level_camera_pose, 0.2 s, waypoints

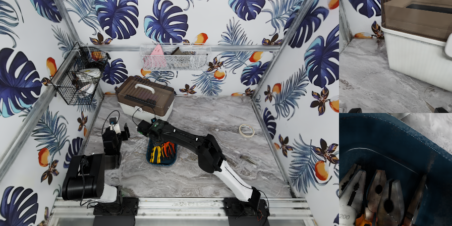R -26 816 471, 17 87 45, 90 -33 28, 35. L -275 749 514, -9 23 97, 100 0 9, 63. Camera 882, 0 78 63, 100 -1 0
R493704368517587545590467528035 L431687378491523597600500509063

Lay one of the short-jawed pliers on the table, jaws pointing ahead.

R493707370516588545590468529035 L431687378491523597600500509064
